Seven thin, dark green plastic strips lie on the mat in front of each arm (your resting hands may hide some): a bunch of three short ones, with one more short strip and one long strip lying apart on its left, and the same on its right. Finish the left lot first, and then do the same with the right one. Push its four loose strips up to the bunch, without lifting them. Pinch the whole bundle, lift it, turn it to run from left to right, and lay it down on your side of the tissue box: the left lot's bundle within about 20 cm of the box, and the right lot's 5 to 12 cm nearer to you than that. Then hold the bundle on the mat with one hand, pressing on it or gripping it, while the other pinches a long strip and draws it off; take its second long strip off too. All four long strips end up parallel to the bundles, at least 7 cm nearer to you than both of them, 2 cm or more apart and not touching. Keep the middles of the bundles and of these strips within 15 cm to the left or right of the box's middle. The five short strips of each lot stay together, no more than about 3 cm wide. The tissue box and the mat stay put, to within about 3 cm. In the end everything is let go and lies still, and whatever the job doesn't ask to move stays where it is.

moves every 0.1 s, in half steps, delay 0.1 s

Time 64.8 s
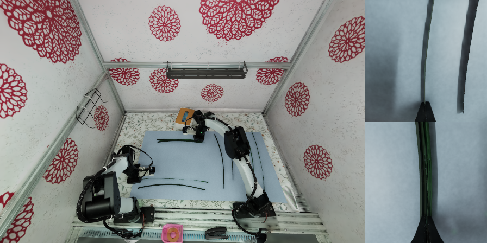C549 R521725399475597502514502599000 L436726332516599501512500401000

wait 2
R497478503504500501500 L500500500500498500500
R496456507509500506500 L500500500500494500500
R493432510514500508500
R492408514520500511500
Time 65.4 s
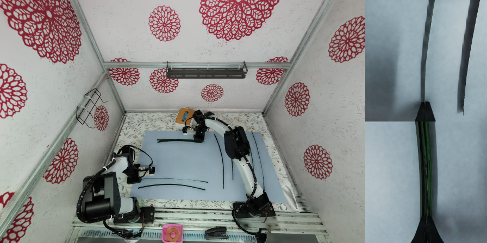C549 R521725399475597502514502599000 L436726332515599502513500401000

R506406497518498507514 L500502500499498499522
R520410483517498503509 L500502500499498499522
R558424444510494493529 L504480501506498497516
R588440419507492484521 L510460501514500497500
